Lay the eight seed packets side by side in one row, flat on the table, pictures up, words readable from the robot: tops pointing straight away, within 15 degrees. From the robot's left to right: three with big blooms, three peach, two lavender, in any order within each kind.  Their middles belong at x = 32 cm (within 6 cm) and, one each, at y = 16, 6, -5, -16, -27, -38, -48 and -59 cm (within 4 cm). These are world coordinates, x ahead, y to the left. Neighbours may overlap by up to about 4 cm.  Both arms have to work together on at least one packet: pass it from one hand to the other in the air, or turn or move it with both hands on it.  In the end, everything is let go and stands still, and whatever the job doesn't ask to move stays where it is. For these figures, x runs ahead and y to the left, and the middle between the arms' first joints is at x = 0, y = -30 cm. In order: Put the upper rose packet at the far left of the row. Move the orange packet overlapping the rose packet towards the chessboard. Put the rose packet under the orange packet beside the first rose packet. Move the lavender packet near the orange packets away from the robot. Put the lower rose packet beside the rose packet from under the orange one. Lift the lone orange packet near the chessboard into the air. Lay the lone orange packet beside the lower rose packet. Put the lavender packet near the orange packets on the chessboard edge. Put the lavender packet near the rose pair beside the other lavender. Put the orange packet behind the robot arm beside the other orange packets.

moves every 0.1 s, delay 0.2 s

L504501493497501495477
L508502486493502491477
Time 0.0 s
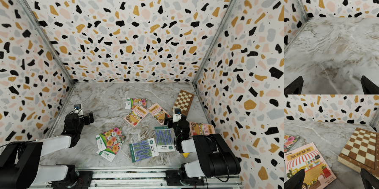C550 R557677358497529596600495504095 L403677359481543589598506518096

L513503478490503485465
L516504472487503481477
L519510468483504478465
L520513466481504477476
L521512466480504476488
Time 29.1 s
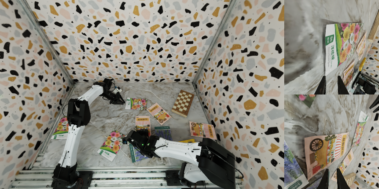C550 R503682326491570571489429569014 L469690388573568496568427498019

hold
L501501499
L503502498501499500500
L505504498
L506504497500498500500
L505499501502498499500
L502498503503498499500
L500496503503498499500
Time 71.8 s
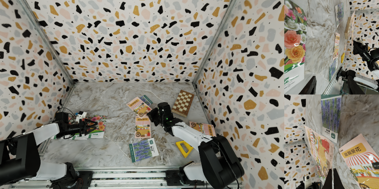C550 R511672354446562557542579455004 L433675335584538538536408514052

R464488506502501504497 L525467544514480488500
R465488506502501504497 L524464544516478489500
R470489505502501504497 L520463542516478489500
R476491505502502503497 L513466538515480490500
R480493505502502503497 L506468534514482491500
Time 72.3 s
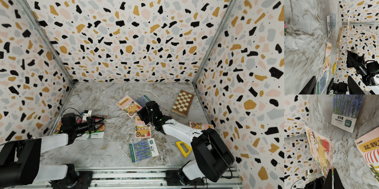C550 R494669355442559556542581459004 L443674342581528552523404516052

R483493505502502503497 L502470529514485493500
R487494505501502503497 L501475522512487494500
R489494504501502503497 L502480517511490496500
R492495504501503502497 L500483514510492497500
R492496503501502502497 L500484513509493497500
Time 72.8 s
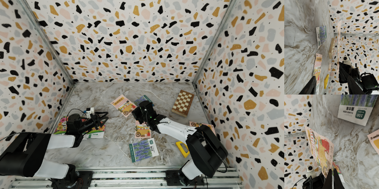C550 R486667355440558555542582460004 L448669350574518565513402513052

R492496503501502502497 L501485512509494497500
R492496504501502502497 L502485511509494498500
R492496504501502502497 L502486510508495498500
R495496504501502502497 L500486509508495498500
R497497503500502502497 L499487508508496499500
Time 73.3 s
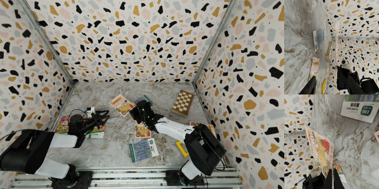C550 R483666355440557556542582461004 L449667352571516569510401512052

R499497503500502502497 L498488507508497499500
R499497503500502502497 L499488506508498499500
R500498503500502502497 L499488506507498499500
R500499503500502502497 L499489506507498499500
R500499502 L499489505507498499500
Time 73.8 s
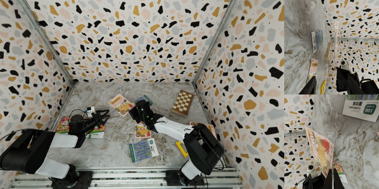C550 R482666355439557556542582462004 L449667353570514570510401511052

R500499502 L500490504506499500500
L500491503505500500500
L500493501503500500500
L500495501
L500497501
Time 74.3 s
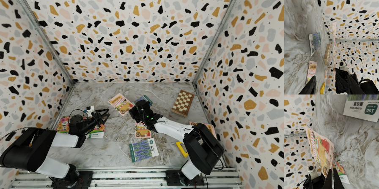C550 R482665356439556557540583461004 L449665354568511572509401507052

L500497501
L500497501
R501502499 L500497501
L500497501
L500498501
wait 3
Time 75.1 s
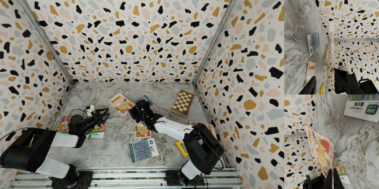C550 R482665356439555557539583461004 L449664354569510572509401505052

hold
hold
hold
hold
hold
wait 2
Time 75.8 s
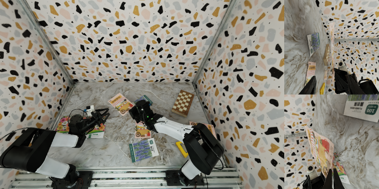C550 R482665356439556557540583461004 L449664354569510572509401505052

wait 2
L509501508
L515502515500500499500
L518503518
L515508517499499498500
L511507514499498497500
L509505512499499497500
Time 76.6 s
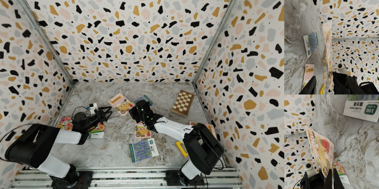C550 R482665356439556557540583461004 L454664359570509571509401504052

L508503510499499497500
L507501509
L507503508
L505505505
L505506505498499498494
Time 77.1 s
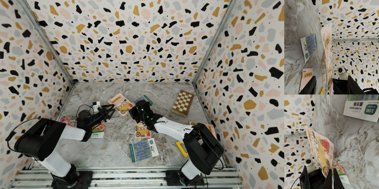C550 R482665356439556557540583461004 L458664363569508572508400503052

L505507505498499498494
L506506505
L504505504499500498476
L502504502499500498476
L501505501499500498487
